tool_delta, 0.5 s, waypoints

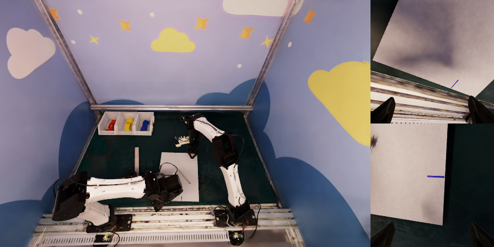R 65 834 520, -4 98 -18, 4 19 98, 95. L -59 829 239, 22 97 11, 80 -24 55, 95. Camera 891, 2 74 67, 100 -3 0

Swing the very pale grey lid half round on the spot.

R499488507505498498501 L506495508501504500501
